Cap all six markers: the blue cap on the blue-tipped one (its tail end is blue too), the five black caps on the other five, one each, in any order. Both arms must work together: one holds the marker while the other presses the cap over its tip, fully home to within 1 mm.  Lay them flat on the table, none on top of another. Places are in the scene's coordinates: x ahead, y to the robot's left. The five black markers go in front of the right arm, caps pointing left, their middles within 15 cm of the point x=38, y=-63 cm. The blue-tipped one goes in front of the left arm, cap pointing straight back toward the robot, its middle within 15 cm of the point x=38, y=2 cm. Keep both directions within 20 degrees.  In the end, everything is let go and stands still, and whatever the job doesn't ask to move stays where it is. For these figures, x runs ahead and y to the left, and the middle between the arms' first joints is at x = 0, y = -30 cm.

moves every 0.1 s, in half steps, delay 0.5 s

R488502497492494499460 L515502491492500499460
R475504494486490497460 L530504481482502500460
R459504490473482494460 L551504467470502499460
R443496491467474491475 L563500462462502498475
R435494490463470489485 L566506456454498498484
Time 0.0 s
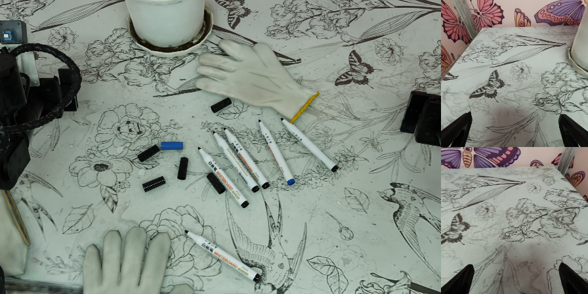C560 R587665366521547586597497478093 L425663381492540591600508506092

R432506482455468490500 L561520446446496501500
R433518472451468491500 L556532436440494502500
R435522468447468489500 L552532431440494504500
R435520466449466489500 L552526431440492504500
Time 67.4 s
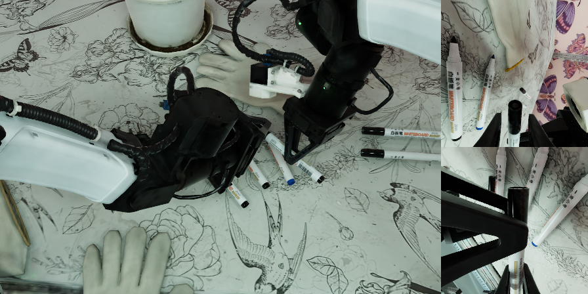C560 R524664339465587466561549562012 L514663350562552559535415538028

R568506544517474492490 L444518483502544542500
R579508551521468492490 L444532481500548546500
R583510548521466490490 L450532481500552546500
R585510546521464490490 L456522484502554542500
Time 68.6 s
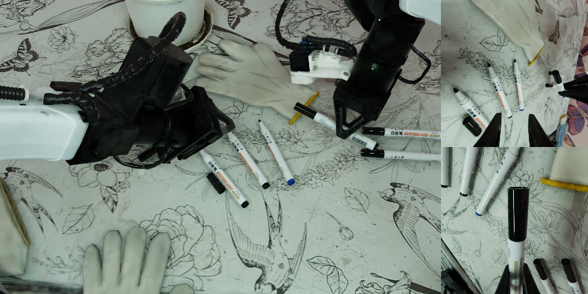C560 R547667352481595475546531583012 L498662350561572533574434509028

R580512563527460487490 L442534479494554543500
R578518563527462487490 L442532479494554543500
R578524561525462490490 L442530479494554543500
R557530549523468490490 L438530482496552543500
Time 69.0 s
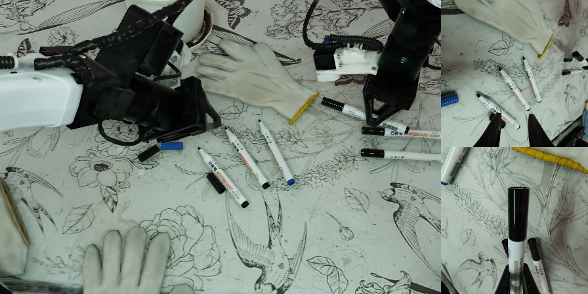C560 R560668359489598481534521592012 L493662352554581522584447488028

R536534537519474492490 L434530484496552543500
R516526521513480493490 L432530486496550543500
R509518511508488495490 L433528488496550545500
R505508510506492497490 L435528488494550545500
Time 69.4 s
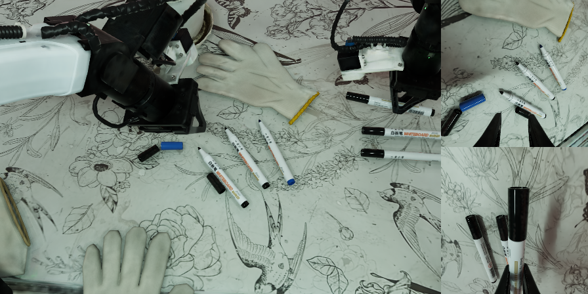C560 R571671366496599491519510598012 L488664352543589512587462467028

R505506506504494498490 L437528488494546541500
R504506502 L445524487493536535500
R504506502 L450524485493532531500
R502506500 L458520486492528527500
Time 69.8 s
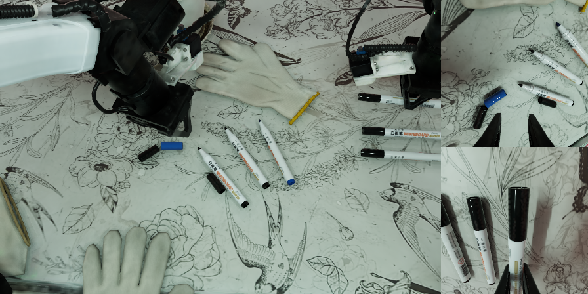C560 R575674370499600497510503599012 L482667353529596505582478447028

R502504500 L463522487492526527500
L467520487492524525500
L472522485492524525500
L476522482492524523500
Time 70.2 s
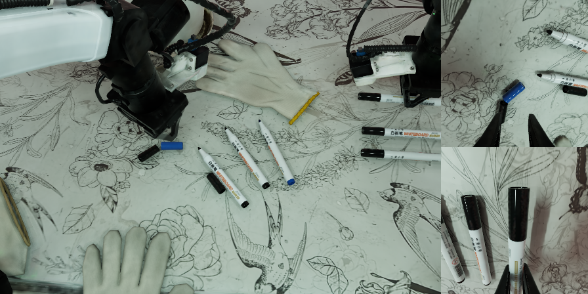C560 R576674371500600498508502600012 L476670354515599502573490432028

L480518482492518519500
L484512479491512515500
L484506481491508511500
L486506481491506509500
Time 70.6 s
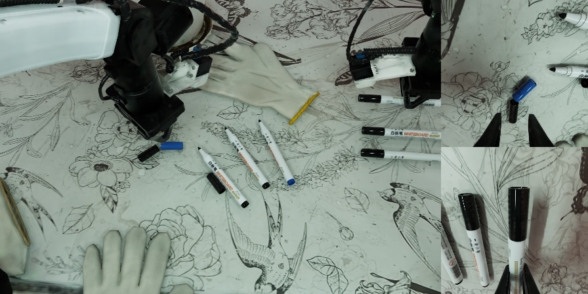C560 R576675371500600499507501600012 L474672355508600502566497425028

L486506481491506509500
L486506481491504509500
L488506483493504507500
L493504487494502505500
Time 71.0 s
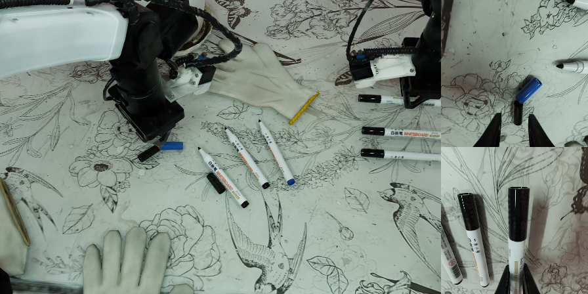C560 R576675371500600499507501600012 L473674355503600502562500421028

L495502490
L497502494
hold
hold
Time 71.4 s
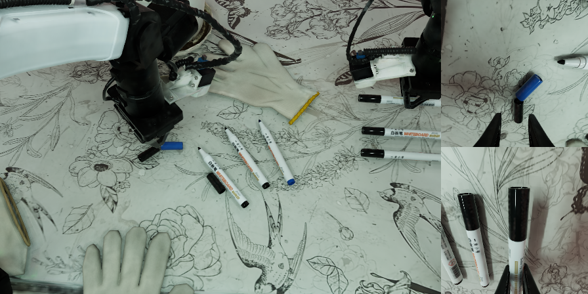C560 R576675371500600499507501600012 L472674354501600500561500420028

hold
R500510500 L490512499
R500520500 L482524500500496500500
R500528500 L482534500
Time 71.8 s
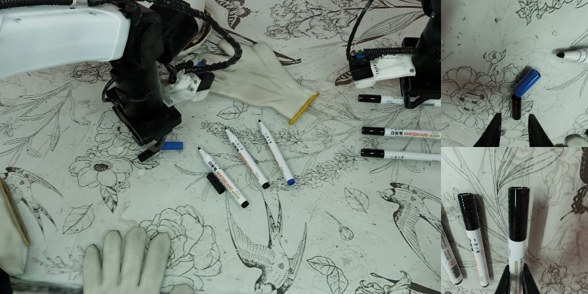C560 R576675371500600499507501600012 L471674353500600499560499420028

R500530504 L488536501
R501530506 L493534509
R501528508 L493534511
R501524506 L491532507
R500522504 L490528505
R500520502500500500524 L490522505
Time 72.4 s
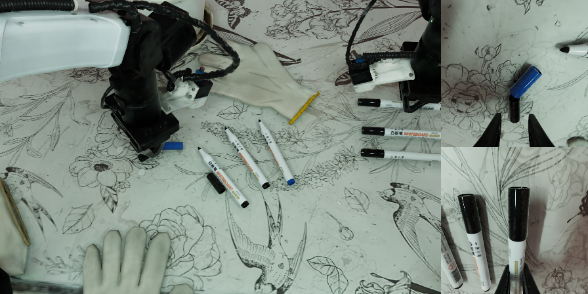C560 R576677370500600498507502600012 L470678351499600497560499420028

R500518502500500500524 L490520503
R500512504500500500519 L488520503
R500508504 L488520503
R501490506 L490518503500496500484
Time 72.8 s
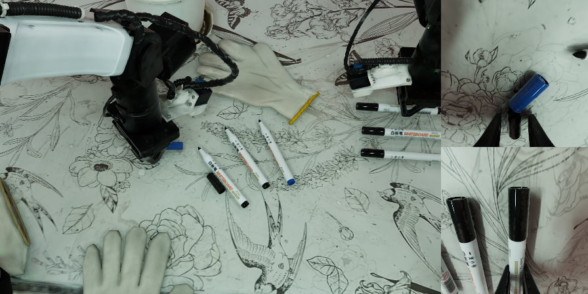C560 R576680370500600498507502600012 L470682351499600498560499420028

R501474508 L490516503500496500484
R497448510500504500500 L490514503500496500479
R493426513502508500500 L490512501500496500487
R474424500502516500500 L490498503498496500488
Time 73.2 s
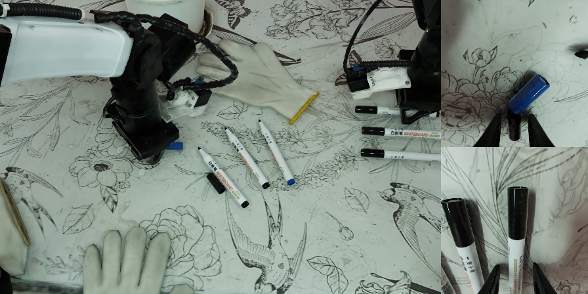C560 R576681370500600499507501600035 L470682351499600498560499420028

R456428482500524500500 L488484505498496500488
R435442468500526500493 L489460507500492496488
R422454465502528500493 L489438511499488492490
R422470461504532500500 L491426507500478482490
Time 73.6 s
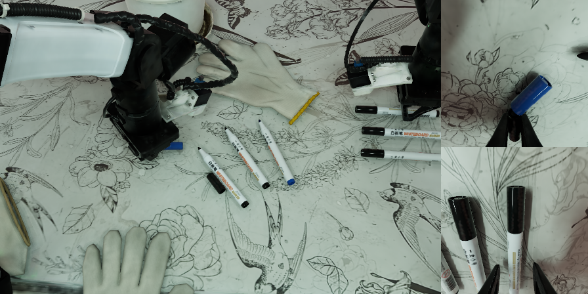C560 R576677371500600498508502600035 L470682351499600499560500420013

R426482457502534500500 L496420498502468474490
R428486461504536500500 L500426482501460466490
R427484469506536501500 L505438465499454464490
R425482473508536501500 L503458451495452464490
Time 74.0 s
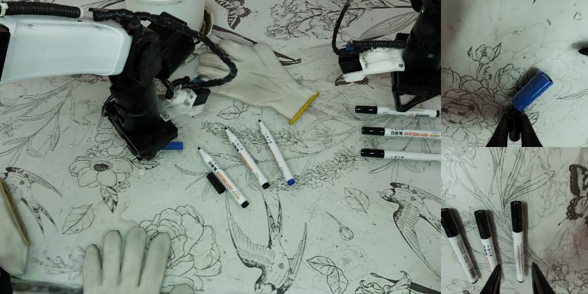C560 R568670368500600498517502598029 L469680351498600497561499421013

R425482475510536501500 L509466451494452462490
R423484473510538501500 L512470455496450460490
R423484473510538501500 L516472458500450458490
R423484475510538503500 L519472464500450460490
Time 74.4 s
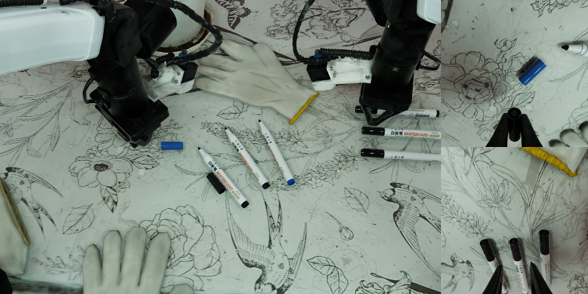C560 R556670360501600494530505595029 L468670350510600499571492430013

R423484475510538503500 L519472468500450460490
R423484475510538503500 L520474480501458464490
R421484473510536503500 L521478486503466470490
R421484473508536503500 L520482498504478478490
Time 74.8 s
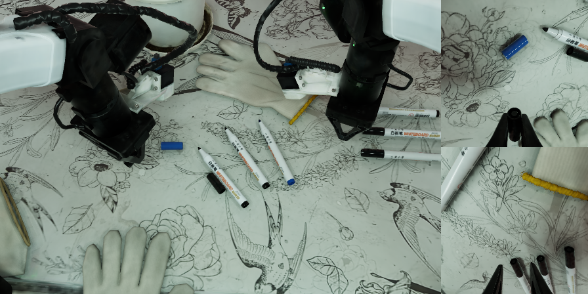C560 R544671353502600494543504590029 L467667340523597499582480446013

R423484473508536503500 L517484506502486484490
R423486473508538503500 L515486509503492488490
R419486476508538503500 L513488507503494488490
R418488478508538503500 L511488507505496489490
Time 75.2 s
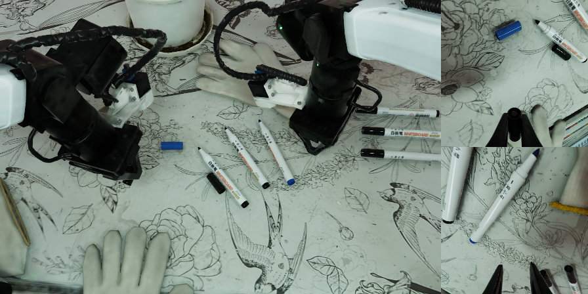C560 R532671347502600495555503583029 L468665334535593504587468463013

R422490483508534503500 L511488507505496489490
R441496490504530504500 L509490505505496491490
R453502490502526502500 L504492504503498494490
R459504494502522502500 L502496502
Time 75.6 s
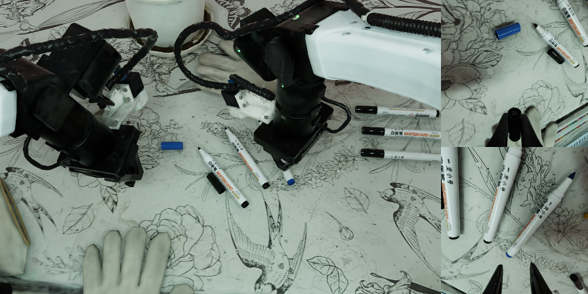C560 R521671340503600496566501575029 L468665333538593505588466467013

R457504494504518502500
R459502496504516504500
R464500499504514504500
R471498507504512504500
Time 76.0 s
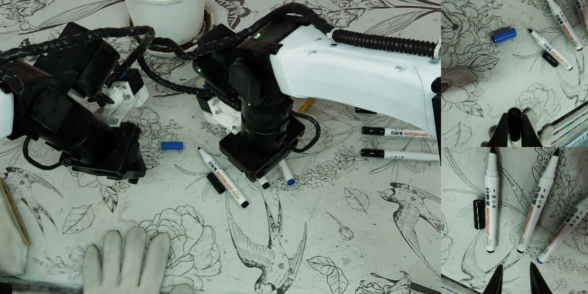C560 R512670336502600497575501566029 L470664334541591508587463468013

R473502509505510506500
R475508508505508506500
R477514508504508504500
R478516506504506504500
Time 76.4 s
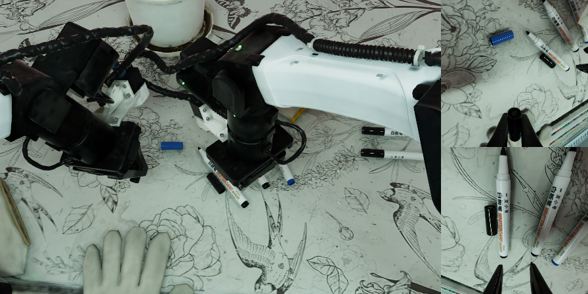C560 R508672333503600497579500561029 L470663334542590508587462468013

R480514506504504504500
R484508505
R486506505
R488506503
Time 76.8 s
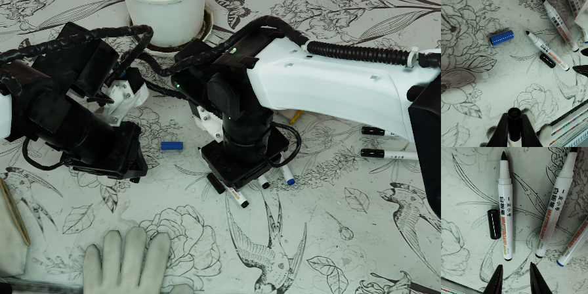C560 R506672334502600497582500557029 L470663334542590508587462468013

R488504503
R490506503
R494504503
hold
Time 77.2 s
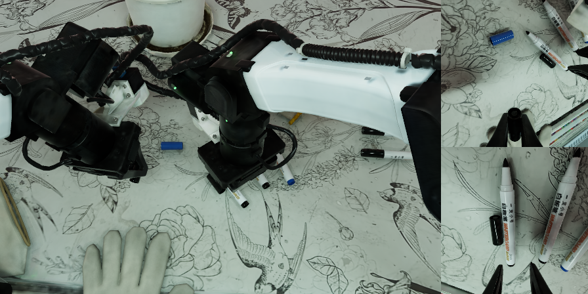C560 R505673334501600498583500556029 L470663334542590508587462468013

hold
hold
hold
R500508498
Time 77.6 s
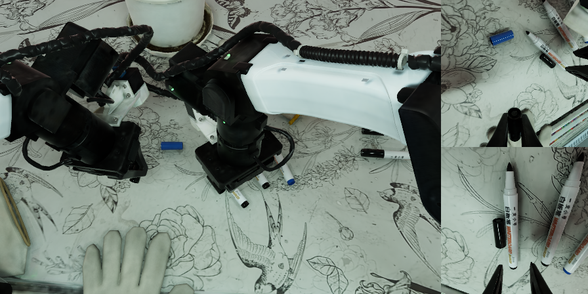C560 R504674334500600499583500556029 L470663334542590508587462468013

R500518496
R502530496
R502536496
R502536498
R500532500
R502528500
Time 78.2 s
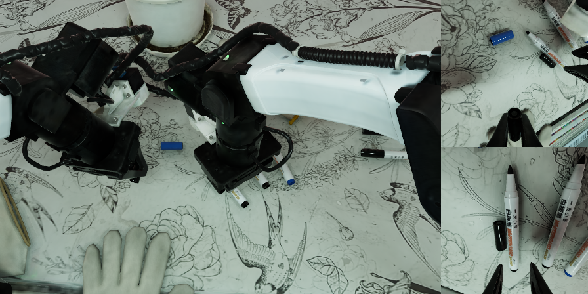C560 R504674334500600499583501556029 L470663334542590508587462468013

R502524498
R504520498
R506520497
R508518495
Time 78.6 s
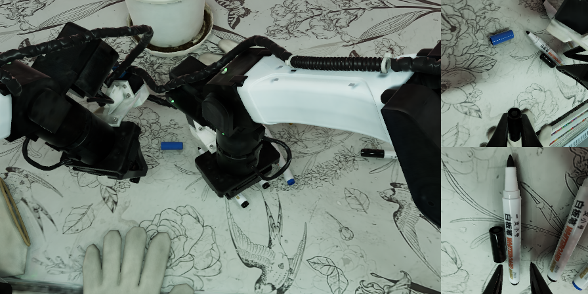C560 R504680333501600499583500556029 L470663334542590508587462468013

R508518495
R508516495498498498484
R506514495498498498484
R506512495498498498479 L511500507499492494490
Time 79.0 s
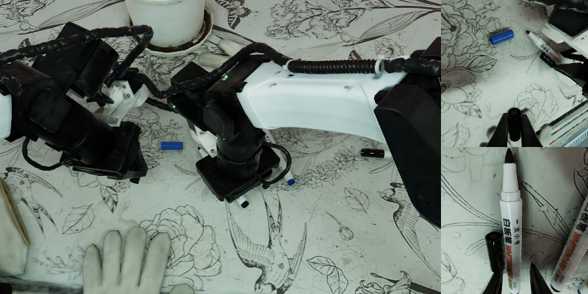C560 R504681333500600499583500556029 L470663334542590508587462468013

R506506495498498498487 L521500514499484488490
R506492497498498498489 L541500526498472478490
R508480497498498498489 L558496537499464470490
R510454499496498500489 L570494542499458464490
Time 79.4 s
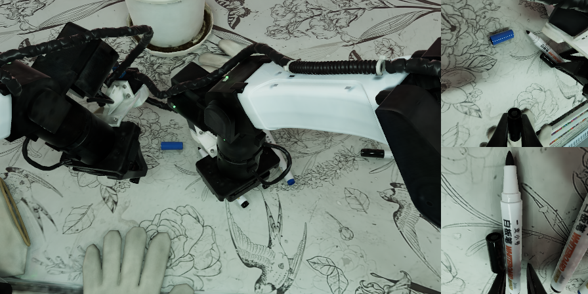C560 R504681334499600500583500556014 L470663334542590508587462468013

R514430501494496503490 L577494545498456460490
R524414504487492515490 L577494549496454460490
R535404505481488528490 L577492551498452458490
R555412503475486536490 L580490555498452458490
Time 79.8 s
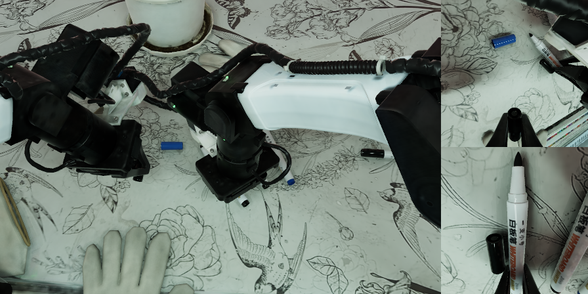C560 R504681334500600500583500556012 L472664336546588512588458478013

R562426496472482541490 L576488557500450458490
R567446484470476541490 L576486561502448458490
R568462471468474543490 L574484561502448458490
R563466468470474543490 L570482560504448457490
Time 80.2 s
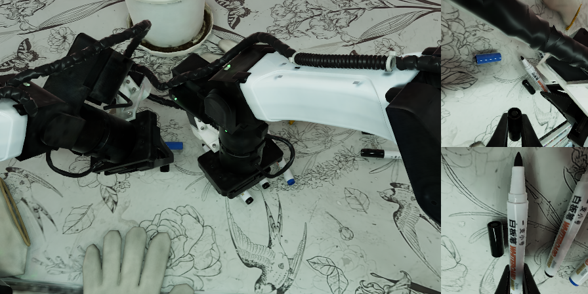C560 R507675334498600495582505557012 L482665340555581521583444497013

R551466471474474541490 L564482558504452459490
R534462475481478536490 L551480551505460465490
R518464474487482529490 L543480546505464469490
R510470475490486525490 L538480541506470473490
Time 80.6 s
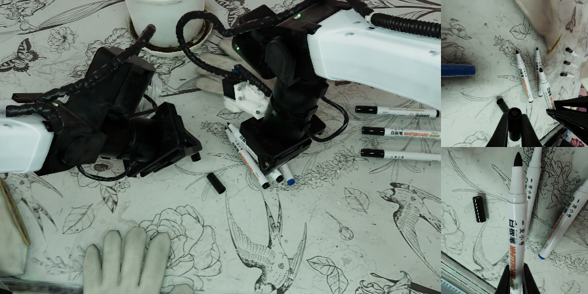C560 R519668337482597482577525558012 L492665345562571532571431516013

R506472477492490521490 L536484537506474477490
R506474481492494517490 L531486533504478480490
R506476483491496515490 L529484531504480482490
R504476484493496513490 L525480528507484485490
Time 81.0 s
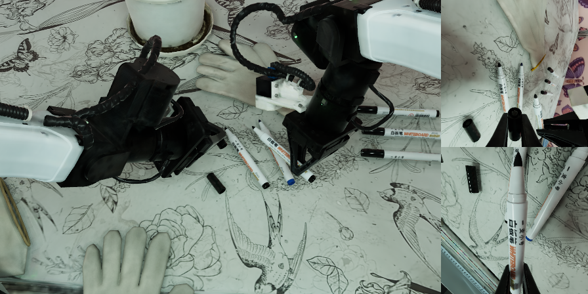C560 R527667336472591470568541560012 L499665351564563544556422529013

R501478486493498511490 L527480526507486485490
R499480486495498511490 L529480527507486485490
R499480488495500511490 L533482527507486485490
R499480488495500511490 L529482525507488487490
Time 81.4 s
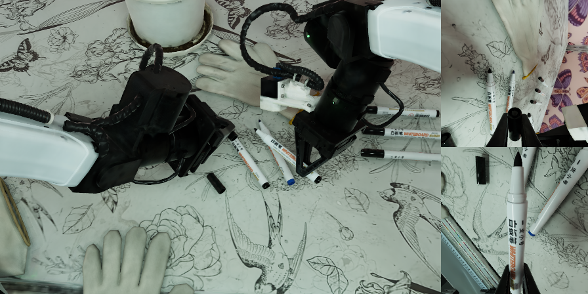C560 R528666335468589467564545562012 L502666353563559551547419535013

R499482490497500508490 L522480522507492489490
R499484492 L518480520507494491490
R500488496 L518482518507496491490
R500492498 L518482516507498493490
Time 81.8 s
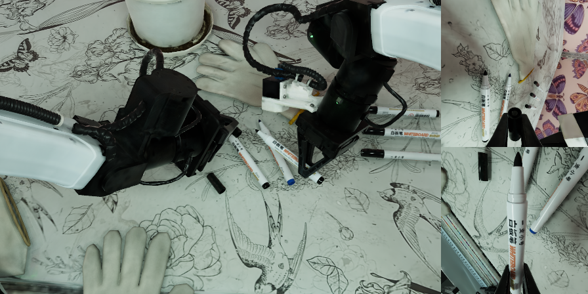C560 R528666334467588466562547563012 L504666354562557554542418538013

L518484516507498493490
L515486513505498493490
L509492507
L504496504
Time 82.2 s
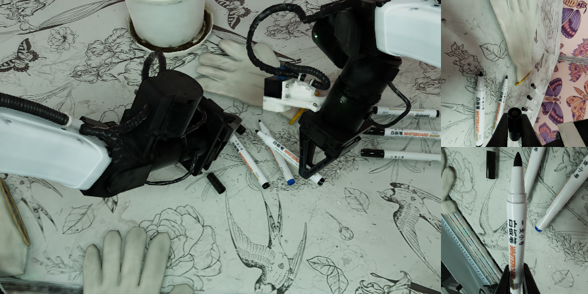C560 R528664333464586464561550562012 L504665355561556556540417539013

hold
hold
hold
hold
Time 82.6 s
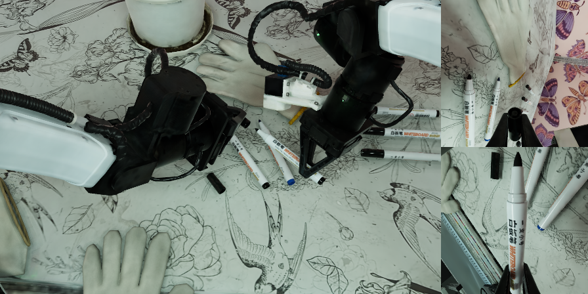C560 R528663333464586465560551562012 L506663357562552558537415537013

L501502494
L503500490
L507500487
L507500487
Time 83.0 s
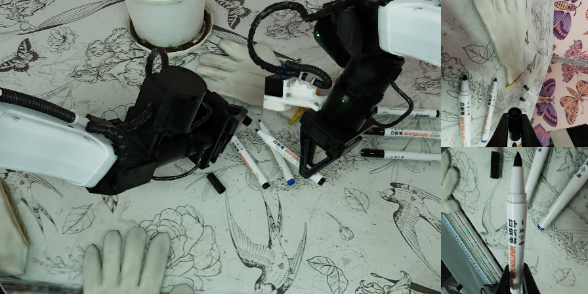C560 R528663333464586465560551562012 L507663357563552558536414537013

L509502485
L511502485
L514502483
L513502485
L513502485
L513502485
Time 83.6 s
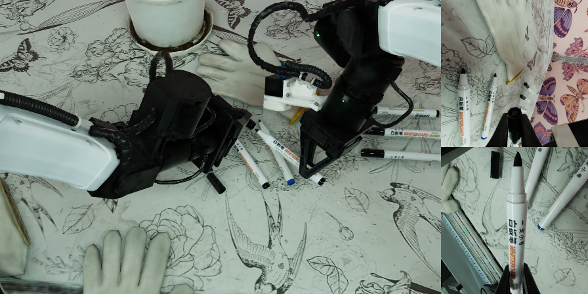C560 R528663333464586465560551562012 L509663355563552558536414537013

L513502485
L513502487
L511502487
L507502491
